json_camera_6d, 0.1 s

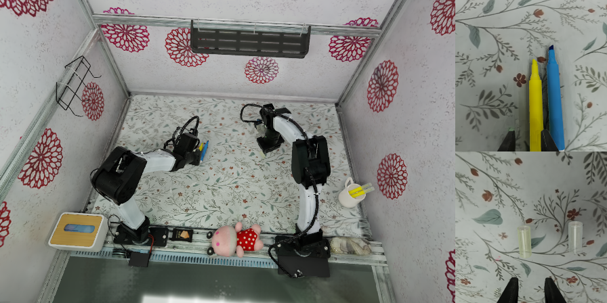R 178 -5 1085, -1 50 87, 90 -37 22, 25. L -151 10 1097, 16 -10 98, 96 23 -13, 23. Camera 983, 1 -53 -85
{"right": {"position": [0.178, -0.005, 1.085], "rotation": [-0.436, -0.784, 0.442, 0.900, -0.374, 0.223], "gripper": 0.025}, "left": {"position": [-0.151, 0.010, 1.097], "rotation": [0.213, -0.967, -0.137, 0.964, 0.231, -0.129], "gripper": 0.023}}

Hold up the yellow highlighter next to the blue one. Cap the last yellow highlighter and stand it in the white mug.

{"right": {"position": [0.180, 0.008, 1.085], "rotation": [-0.447, -0.751, 0.487, 0.895, -0.372, 0.248], "gripper": 0.025}, "left": {"position": [-0.151, 0.010, 1.097], "rotation": [0.213, -0.967, -0.136, 0.965, 0.231, -0.128], "gripper": 0.023}}
